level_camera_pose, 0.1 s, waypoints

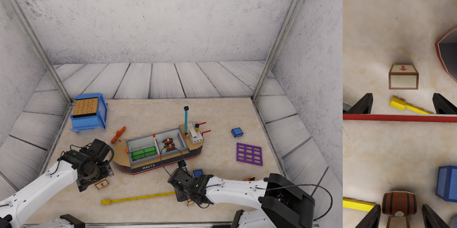R 57 840 316, -12 90 42, 95 -1 30, 60. L -310 775 332, -15 96 23, 86 1 51, 80. Camera 865, 0 75 66, 100 1 0
R514710329488590542595499530060 L423694333485596523586501551080

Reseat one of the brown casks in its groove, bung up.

R513707331485587547596501529062 L422694333486596523586501551080
